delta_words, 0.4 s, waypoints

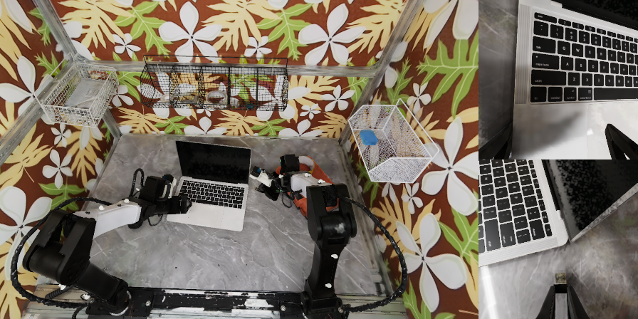R 93 854 508, -58 76 29, 40 -5 92, 13. L -238 855 434, 34 83 45, 94 -32 -11, 94. Camera 888, 0 79 61, 100 0 0

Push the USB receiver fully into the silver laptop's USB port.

R left 7 down 4 near 12 tipnear 3 ccw 2 tipleft 2 close 7 L right 0 tipaway 0 close 1
